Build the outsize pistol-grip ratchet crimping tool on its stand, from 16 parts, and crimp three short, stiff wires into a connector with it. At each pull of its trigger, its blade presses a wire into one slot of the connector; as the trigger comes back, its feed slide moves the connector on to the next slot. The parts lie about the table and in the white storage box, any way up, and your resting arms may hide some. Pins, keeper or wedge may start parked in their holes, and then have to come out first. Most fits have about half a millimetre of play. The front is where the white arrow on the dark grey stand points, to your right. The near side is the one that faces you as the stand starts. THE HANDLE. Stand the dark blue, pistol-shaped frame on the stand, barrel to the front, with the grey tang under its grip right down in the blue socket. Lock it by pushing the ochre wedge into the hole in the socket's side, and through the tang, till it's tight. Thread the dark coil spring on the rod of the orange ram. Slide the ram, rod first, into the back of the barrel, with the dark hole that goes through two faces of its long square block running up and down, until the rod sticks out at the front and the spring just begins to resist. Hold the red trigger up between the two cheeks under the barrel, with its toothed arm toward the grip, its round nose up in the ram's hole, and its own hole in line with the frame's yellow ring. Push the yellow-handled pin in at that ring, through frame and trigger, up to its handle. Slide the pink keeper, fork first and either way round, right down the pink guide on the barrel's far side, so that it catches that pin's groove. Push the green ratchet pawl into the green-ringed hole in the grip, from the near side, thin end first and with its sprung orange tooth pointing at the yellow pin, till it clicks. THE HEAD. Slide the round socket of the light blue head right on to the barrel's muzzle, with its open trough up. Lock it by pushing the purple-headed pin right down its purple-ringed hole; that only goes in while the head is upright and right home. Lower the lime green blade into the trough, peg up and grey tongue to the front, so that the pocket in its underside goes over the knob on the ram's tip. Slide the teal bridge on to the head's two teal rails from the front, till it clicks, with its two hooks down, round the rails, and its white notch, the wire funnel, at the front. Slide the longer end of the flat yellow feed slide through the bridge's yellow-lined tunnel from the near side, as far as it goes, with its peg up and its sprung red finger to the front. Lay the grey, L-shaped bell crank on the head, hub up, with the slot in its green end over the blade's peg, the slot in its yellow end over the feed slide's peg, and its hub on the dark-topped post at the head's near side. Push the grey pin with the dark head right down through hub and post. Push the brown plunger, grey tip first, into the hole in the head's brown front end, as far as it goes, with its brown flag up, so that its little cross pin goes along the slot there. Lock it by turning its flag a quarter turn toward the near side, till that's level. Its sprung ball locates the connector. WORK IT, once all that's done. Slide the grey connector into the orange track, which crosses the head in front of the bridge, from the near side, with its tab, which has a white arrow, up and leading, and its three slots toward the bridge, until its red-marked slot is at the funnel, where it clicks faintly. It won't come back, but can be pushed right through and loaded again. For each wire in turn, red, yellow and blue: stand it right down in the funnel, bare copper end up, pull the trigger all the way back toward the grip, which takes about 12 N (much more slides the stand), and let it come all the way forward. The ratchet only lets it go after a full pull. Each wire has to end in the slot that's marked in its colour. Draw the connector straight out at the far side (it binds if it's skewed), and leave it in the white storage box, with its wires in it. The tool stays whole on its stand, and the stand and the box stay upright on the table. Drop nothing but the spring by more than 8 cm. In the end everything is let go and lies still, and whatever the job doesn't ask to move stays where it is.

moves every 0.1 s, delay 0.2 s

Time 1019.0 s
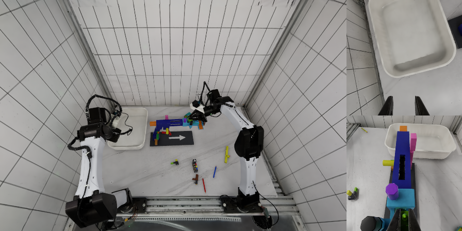C549 R525667390413548496494497600008 L421659355490584553594525478022

R501497498
R500498499
hold
hold
hold
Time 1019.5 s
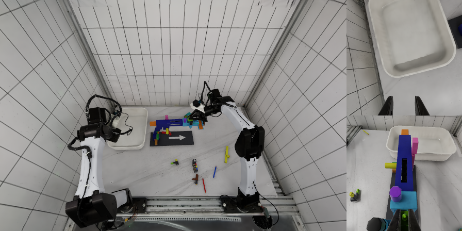C549 R525666389412547496494497600008 L421659355490584553594525478022

L515502504503498493500
L530503508507496487500
L531502508508496486500
L535500510510495484500
L537498513511494482500
